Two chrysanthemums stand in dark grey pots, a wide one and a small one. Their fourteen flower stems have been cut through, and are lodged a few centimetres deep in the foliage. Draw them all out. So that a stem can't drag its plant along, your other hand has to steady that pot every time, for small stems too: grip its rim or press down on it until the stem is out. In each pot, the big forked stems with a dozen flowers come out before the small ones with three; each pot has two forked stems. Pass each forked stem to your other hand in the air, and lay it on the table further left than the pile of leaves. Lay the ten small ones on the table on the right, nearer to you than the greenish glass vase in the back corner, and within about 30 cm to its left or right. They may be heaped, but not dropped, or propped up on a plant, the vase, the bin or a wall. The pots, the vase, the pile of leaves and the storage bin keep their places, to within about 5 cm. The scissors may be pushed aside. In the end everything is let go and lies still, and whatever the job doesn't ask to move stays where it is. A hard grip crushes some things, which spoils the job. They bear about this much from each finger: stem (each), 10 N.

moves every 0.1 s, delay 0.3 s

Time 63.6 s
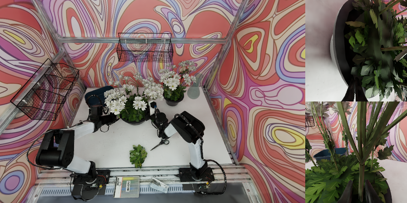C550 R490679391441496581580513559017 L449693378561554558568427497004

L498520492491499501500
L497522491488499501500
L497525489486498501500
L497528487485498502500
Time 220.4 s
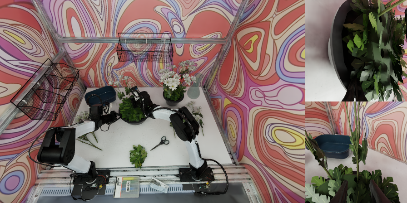C550 R466675409438529572576503565031 L450693379563553557566425496004

R493510508497500500500 L496520488490498502500
R495508507497501499500 L496520488490498502500
R496508505497501499500 L496520488490498502500
R496509505496501499500 L496520488490498502500
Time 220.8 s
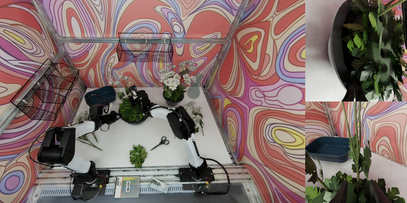C550 R463676413437528573576503565031 L450693379563553557566425496004

R497511504496500499500 L496520488490498502500
R498511503496500499485 L496520488490498502500
R499511502496500499485 L496520488490498502500
R500510501496501499492 L496520488490498502500
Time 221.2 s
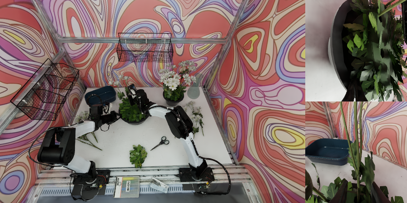C550 R461675415437527573576503565031 L450693379563553557566425496004

R501509500496501499500 L496520488490498502500
R502508499496501499500 L496520488490498502500
R502508499496500499500 L496520488490498502500
R501507499496500499500 L496520488490498502500
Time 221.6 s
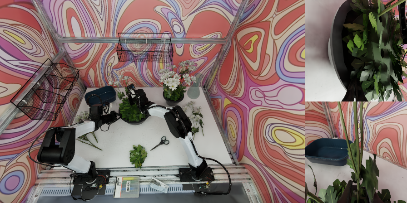C550 R460676416437527573576503565017 L450693379563553557566425496004

R501507499496500499500 L496520488490498502500
R502506499497501499500 L496520488490498502500
R502505500 L496520488490498502500
R501504500 L496520488490498502500
R501502500 L496520488490498502500
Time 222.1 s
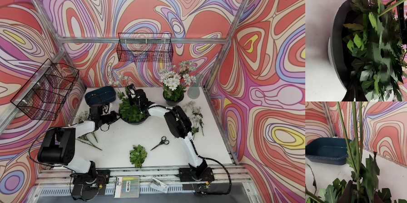C550 R460677416437529572576504564017 L450693379563553557566425496004

R500502500 L496520488490498502500
L496520488490498502500
L496520488490498502500
R500500500500500500490 L496520488490498502500
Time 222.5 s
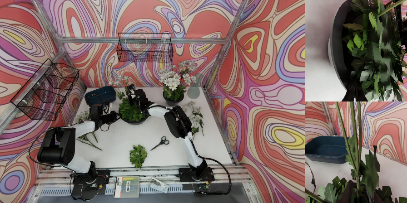C550 R460678416438530572577504564017 L450693379563553557566425496004

R500500500500500500490 L496520488490498502500
L496520488490498502500
L496520488490498502500
L496520488490498502500
L496520488490498502500
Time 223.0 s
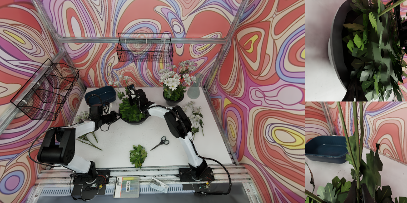C550 R460678416438530572577504564005 L450693379563553557566425496004

L496520488490498502500
L496520488490498502500
L496520488490498502500
L496520488490498502500
L496520488490498502500
L496520488490498502500
L496520488490498502500
L496520488490498502500
R500494500 L496520488490498502500
R500488501 L496520488490498502500
R499471502 L496520488490498502500
R499454503 L496520488490498502500
R499449504 L496520488490498502500
R500448503504500503500 L496520488490498502500
R501458501504500503500 L496520488490498502500
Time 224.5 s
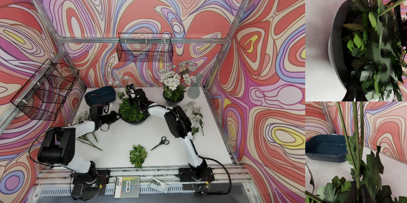C550 R460678416439535571577504564005 L450693379563553557566425496004

R503468499504500503500 L496520488490498502500
R503471499504500503500 L496520488490498502500
R503472499504500503500 L496520488490498502500
R503472499504500503500 L496520488490498502500
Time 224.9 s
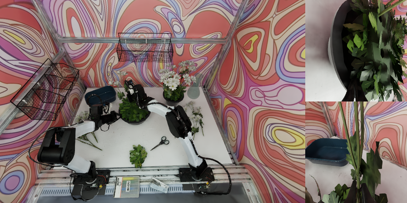C550 R459671417439534572577504564005 L450693379563553557566425496004

R504472499504500503500 L496520488490498502500
R503473499504500503500 L496520488490498502500
R503475499503500502500 L496520488490498502500
R501484499 L496520488490498502500
R500496500 L496520488490498502500
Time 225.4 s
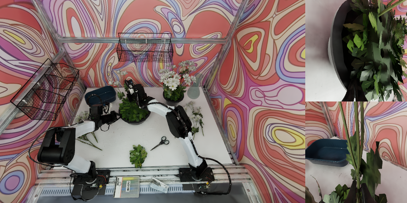C550 R459670417439533572577504564005 L450693379563553557566425496004

R500506500 L496520488490498502500
R500510500 L496520488490498502500
R500509500 L496520488490498502500
R500508500 L496520488490498502500
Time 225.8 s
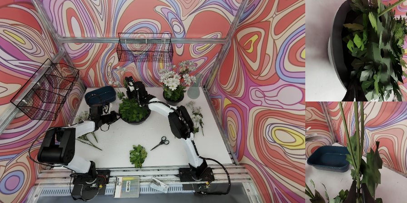C550 R459662417438529573577504564005 L450693379563553557566425496004

R500507500 L496520488490498502500
R500507500 L496520488490498502500
R500506500 L496520488490498502500
R500506501 L496520488490498502500
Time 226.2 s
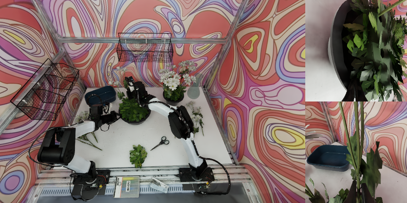C550 R459663417438530573577504564005 L450693379563553557566425496004

R500506500 L496520488490498502500
R500506500 L496520488490498502500
R500506500 L496520488490498502500
R500506500 L496520488490498502500
R500506500 L496520488490498502500
R500506500 L496520488490498502500
R499504500 L496520488490498502500
R499503501 L496520488490498502500
R500502501 L496520488490498502500
R500502501 L496520488490498502500
R510501491496501498500 L496520488490498502500
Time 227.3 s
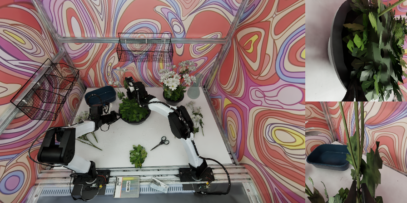C550 R459663417438530572577504564005 L450693379563553557566425496004

R522499481492503496500 L496520488490498502500
R530496474489504494500 L496520488490498502500
R535478469490506496500 L496520488490498502500
R538467468491507497500 L496520488490498502500
R538473469491508496500 L496520488490498502500
R539482470489508495500 L496520488490498502500
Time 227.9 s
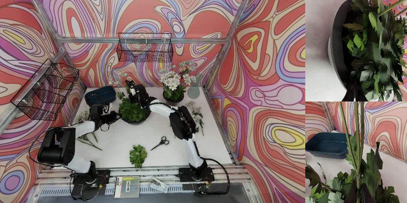C550 R465670410442543569578505563005 L450693379563553557566425496004

R540491469487508494500 L496520488490498502500
R540496469487508494500 L496520488490498502500
R540497466487509494500 L496520488490498502500
R542496466488509494500 L496520488490498502500
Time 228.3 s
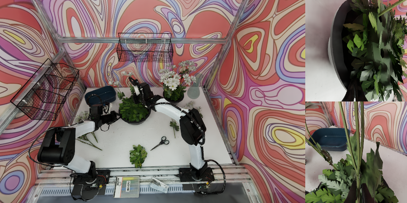C550 R474664402447551567581507559005 L450693379563553557566425496004

R541496468489509494500 L496520488490498502500
R541499468489509494500 L496520488490498502500
R541502468490509494500 L496520488490498502500
R540505469490509494500 L496520488490498502500
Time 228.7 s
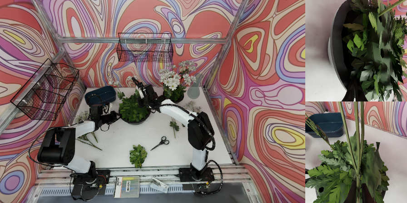C550 R484666393454564562584508554005 L450693379563553557566425496004

R540508469490509494500 L496520488490498502500
R539509470491509494500 L496520488490498502500
R538510472492509494500 L496520488490498502500
R539510472493510495500 L496520488490498502500
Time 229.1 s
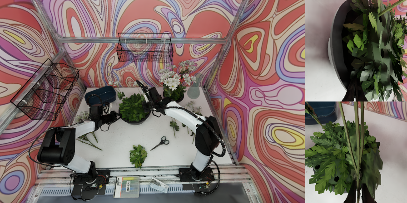C550 R494669383463573557587508548005 L450693379563553557566425496004

R540509473493511496500 L496520488490498502500
R540508474494511496500 L496520488490498502500
R540506475494512496500 L496520488490498502500
R541506475494513497500 L496520488490498502500
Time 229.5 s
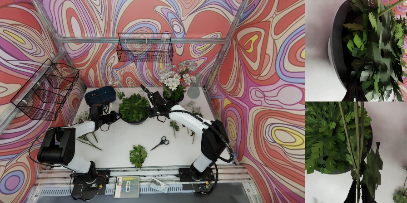C550 R504676374471581551591506542005 L450693379563553557566425496004

R541507476495513497500 L496520488490498502500
R543507477495514497500 L496520488490498502500
R544506477495515497500 L496520488490498502500
R543506478495516498500 L496520488490498502500
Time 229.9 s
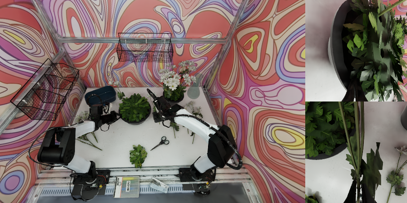C550 R515680367479586547594506533005 L450693379563553557566425496004

R544507478495516498500 L496520488490498502500
R544509478494517497500 L496520488490498502500
R542510479494516497500 L496520488490498502500
R542513479491515496500 L496520488490498502500
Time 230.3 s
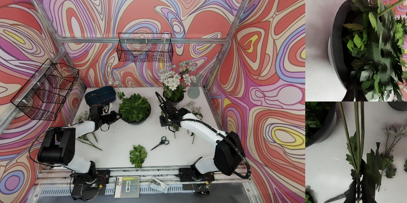C550 R527684361486589543598506520005 L450693379563553557566425496004

R543515479489515496500 L496520488490498502500
R540515480489514496500 L496520488490498502500
R537519478487512497500 L496520488490498502500
R535522478485511498500 L496520488490498502500
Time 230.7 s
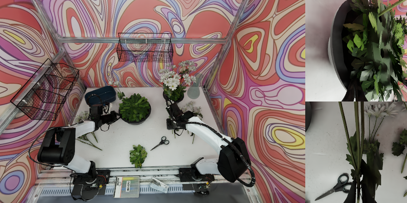C550 R539689356494592538600504505005 L450693379563553557566425496004

R531521480485509499500 L496520488490498502500
R521524484488505499500 L496520488490498502500
R510526486492501499500 L496520488490498502500
R505525489495500500500 L496520488490498502500
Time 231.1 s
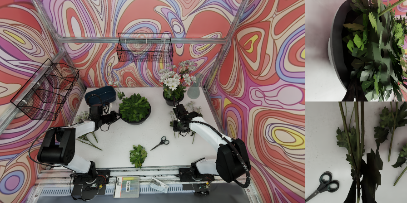C550 R551695352502596527599501490005 L450693379563553557566425496004

R503518495 L496520488490498502500
R501513500 L496520488490498502500
R501510501 L496520488490498502500
R501510500 L496520488490498502500
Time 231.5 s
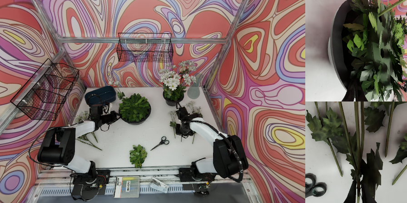C550 R555704348503598517599499486005 L450693379563553557566425496004

R502509499 L496520488490498502500
R502509499 L496520488490498502500
R502506498 L496520488490498502500
R502505498 L496520488490498502500
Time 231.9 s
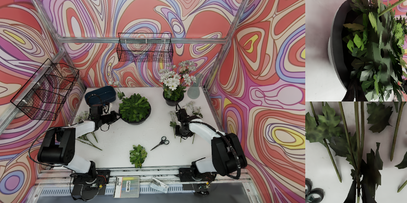C550 R555708348502598518599500487005 L450693379563553557566425496004

R502505498 L496520488490498502500
R502504497 L496520488490498502500
R503503496 L496520488490498502500
R502500496 L496520488490498502500
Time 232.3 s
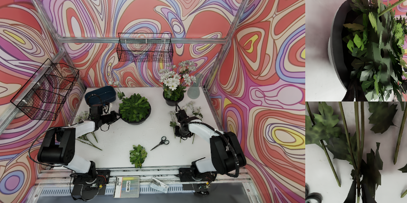C550 R555710349502598518599501487005 L450693379563553557566425496004

R502500496 L496520488490498502500
R503500496 L496520488490498502500
R503500496 L496520488490498502500
R503500496 L496520488490498502500
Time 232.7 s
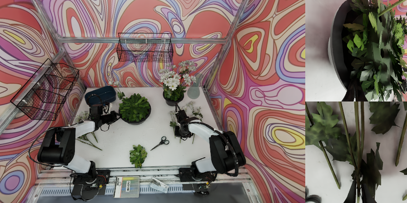C550 R555711349502598518599501487005 L450693379563553557566425496004

R502499497 L496520488490498502500
R502499497 L496520488490498502500
R501499497 L496520488490498502500
R501499498 L496520488490498502500
L496520488490498502500
L496520488490498502500
L496520488490498502500
L496520488490498502500
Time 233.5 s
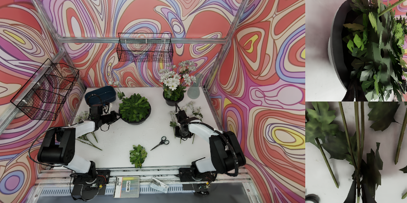C550 R555711348502599517599500487005 L450693379563553557566425496004

L496520488490498502500
L496520488490498502500
L496520488490498502500
R501500500500500499519 L496520488490498502500
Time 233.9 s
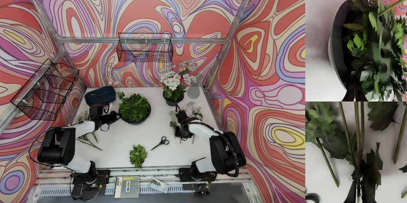C550 R555711348502598517599500487005 L450693379563553557566425496004

R501500500500500499519 L496520488490498502500
R501500500500500500510 L496520488490498502500
L496520488490498502500
L496520488490498502500
L496520488490498502500
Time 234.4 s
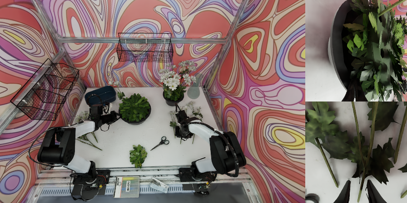C550 R555711348503598517599500487023 L450693379563553557566425496004

R499481496 L496520488490498502500
R498461492 L496520488490498502500
R493454495502498500500 L496520488490498502500
R489457500503498500500 L496520488490498502500
R480471505504494499500 L496520488490498502500
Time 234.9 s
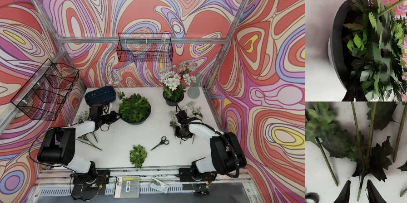C550 R556709347503598517599499487023 L450693379563553557566425496004

R473480511506492498500 L496520488490498502500
R471483516508491499500 L496520488490498502500
R468484524510491500500 L496520488490498502500
R465485529512491501500 L496520488490498502500
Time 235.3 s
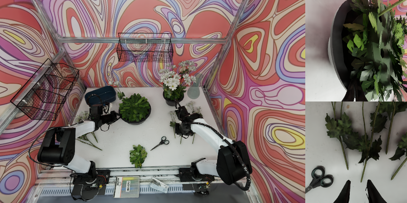C550 R551696348501597523600501492023 L450693379563553557566425496004

R465485531513491502500 L496520488490498502500
R462483533515490504500 L496520488490498502500
R460481535516490504500 L496520488490498502500
R460481534516490505500 L496520488490498502500
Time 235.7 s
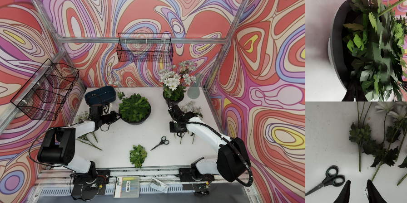C550 R541693352498595530600500506023 L450693379563553557566425496004

R457479534516489505500 L496520488490498502500
R456478534516489506500 L496520488490498502500
R457478533516489506500 L496520488490498502500
R455477534516489507500 L496520488490498502500
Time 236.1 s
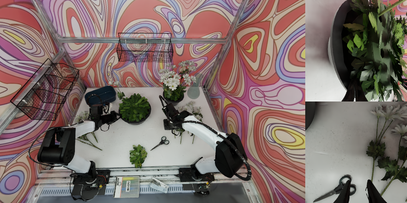C550 R532690358493592539599501515023 L450693379563553557566425496004

R454477533516489507500 L496520488490498502500
R455477532516490507500 L496520488490498502500
R453477532516490508500 L496520488490498502500
R452476532516489509500 L496520488490498502500
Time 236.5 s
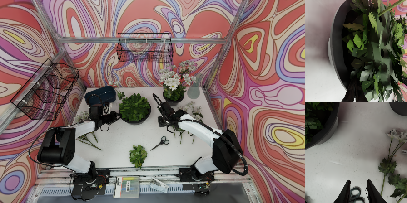C550 R522686364484586548596503526023 L450693379563553557566425496004

R453476532516490509500 L496520488490498502500
R450476531516489510500 L496520488490498502500
R447476530516488510500 L496520488490498502500
R448476529516488510500 L496520488490498502500
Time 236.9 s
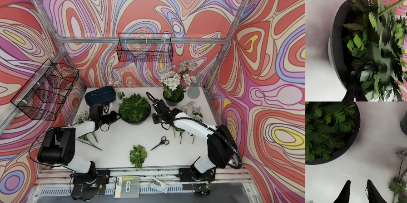C550 R511683371476580555593503536023 L450693379563553557566425496004

R446477529516488511500 L496520488490498502500
R445477529517488511500 L496520488490498502500
R446478527516488511500 L496520488490498502500
R445479527517487512500 L496520488490498502500
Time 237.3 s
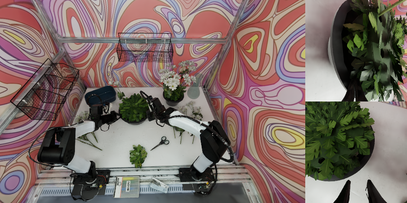C550 R500680377467572561589503545023 L450693379563553557566425496004

R444479527518487512500 L496520488490498502500
R446479526518488512500 L496520488490498502500
R444479525518487513508 L496520488490498502500
R444479524519487513508 L496520488490498502500
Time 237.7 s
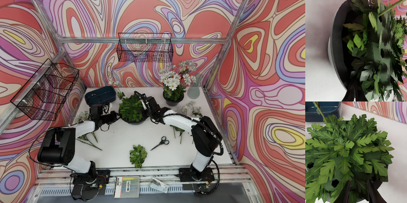C550 R488679384457563564584502554023 L450693379563553557566425496004

R447478523518488513505 L496520488490498502500
R458479517515490511500 L496520488490498502500
R462479514513491510500 L496520488490498502500
R465479513513492510500 L496520488490498502500
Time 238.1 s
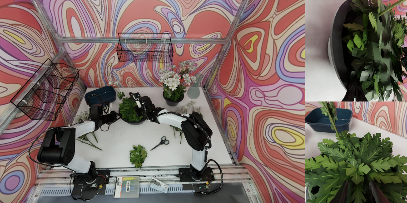C550 R476680390447553567578500562031 L450693379563553557566425496004

R465481512512493510500 L496520488490498502500
R469486509510493509500 L496520488490498502500
R472487507509493508500 L496520488490498502500
R474485507509494508500 L496520488490498502500
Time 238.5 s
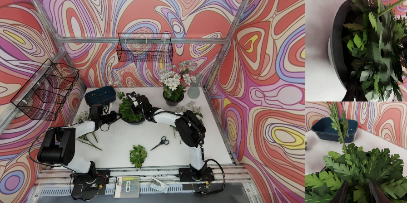C550 R468678395441544568575498566031 L450693379563553557566425496004

R475485507508494508500 L496520488490498502500
R476486507508495507500 L496520488490498502500
R476487506508495507500 L496520488490498502500
R478488505507495506500 L496520488490498502500
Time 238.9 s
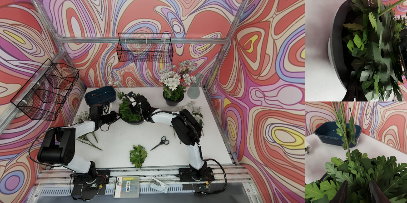C550 R464678397437539568572496569031 L450693379563553557566425496004

R481489503506495506500 L496520488490498502500
R484489502505496506500 L496520488490498502500
R485488501505496506500 L496520488490498502500
R486489501504497505500 L496520488490498502500
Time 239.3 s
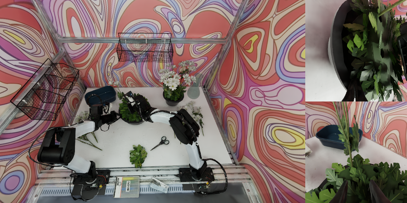C550 R461678398436536568571495570031 L450693379563553557566425496004

R486490501504497505500 L496520488490498502500
R488492501503497504500 L496520488490498502500
R492494500502498503500 L496520488490498502500
R496496500 L496520488490498502500
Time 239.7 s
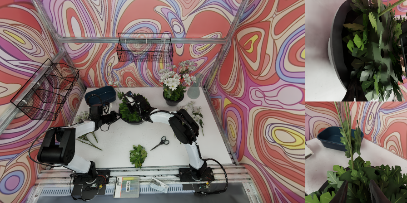C550 R460677398434534567570495571031 L450693379563553557566425496004

R499497500 L496520488490498502500
L496520488490498502500
L496520488490498502500
L496520488490498502500
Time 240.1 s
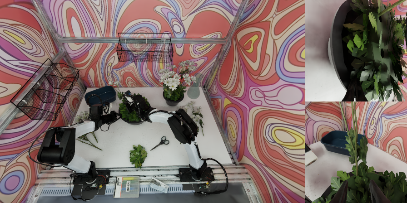C550 R457675398432531567569496572031 L450693379563553557566425496004

L496520488490498502500
R493503506 L496520488490498502500
R488505511 L496520488490498502500
R485508513 L496520488490498502500
R489513510 L496520488490498502500
R492515508498500497500 L496520488490498502500
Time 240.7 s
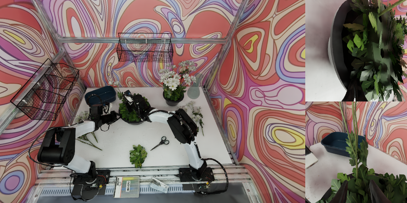C550 R456674399432529567569496572031 L450693379563553557566425496004

R495512505498500497500 L496520488490498502500
R497511505498501498500 L496520488490498502500
R497510504498501498500 L496520488490498502500
R496511505498500498500 L496520488490498502500
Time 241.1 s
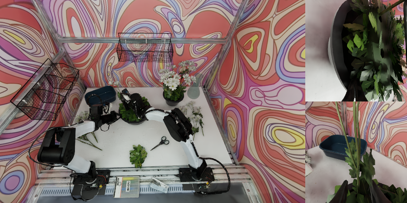C550 R451675403431527567569496572031 L450693379563553557566425496004

R496511505497500497500 L496520488490498502500
R498512504497500497485 L496520488490498502500
R499511503497501497485 L496520488490498502500
R501511501497501497492 L496520488490498502500
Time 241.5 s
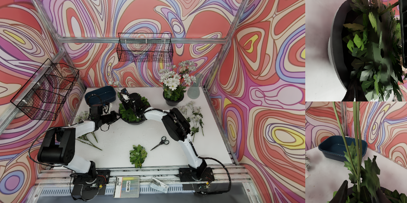C550 R449676405431527567569496572031 L450693379563553557566425496004

R501511500497501497500 L496520488490498502500
R502510500497500497500 L496520488490498502500
R502510500498500498500 L496520488490498502500
R502509500498500498500 L496520488490498502500
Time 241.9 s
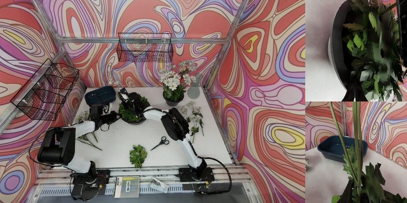C550 R448676406431527567569496573017 L450693379563553557566425496004

R502510500498501498500 L496520488490498502500
R502509500498501498500 L496520488490498502500
R502507500 L496520488490498502500
R502505500 L496520488490498502500
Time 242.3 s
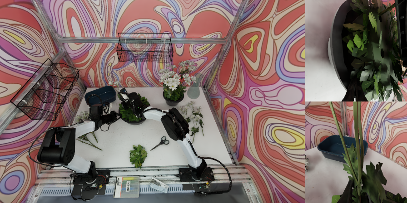C550 R448676406431528567569496573017 L450693379563553557566425496004

R501503500 L496520488490498502500
R501502500 L496520488490498502500
L496520488490498502500
L496520488490498502500
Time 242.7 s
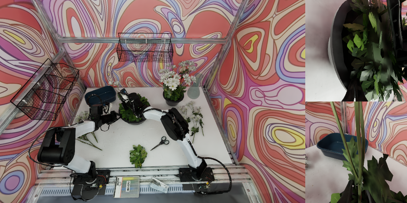C550 R448678406431530566569496573017 L450693379563553557566425496004

R501501500500500500490 L496520488490498502500
R501501500500500500490 L496520488490498502500
L496520488490498502500
L496520488490498502500
L496520488490498502500
